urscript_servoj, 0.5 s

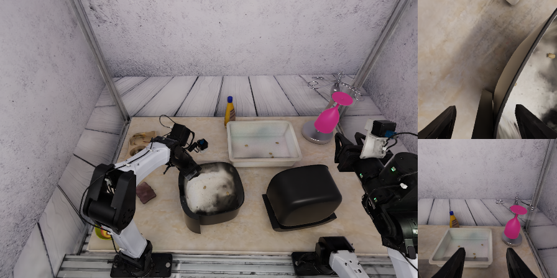R joints 2 30 59 -35 0 0, 215 -304 420, 100 1 -9, 1 -100 -1, 46. L joints -21 94 66 -41 10 29, 336 144 111, 27 -28 -92, -78 -62 -4, 68. Camera -176 53 880, 65 2 -76, 0 -100 -3
servoj([0.0280, 0.5195, 1.0375, -0.6101, 0.0083, -0.0015]) # right
rq_move(116) # right
servoj([-0.3669, 1.6455, 1.1541, -0.7166, 0.1750, 0.5005]) # left
rq_move(53) # left

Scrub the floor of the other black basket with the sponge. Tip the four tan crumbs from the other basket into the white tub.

servoj([-0.3716, 1.6525, 1.1588, -0.6897, 0.1974, 0.5051]) # left
rq_move(37) # left
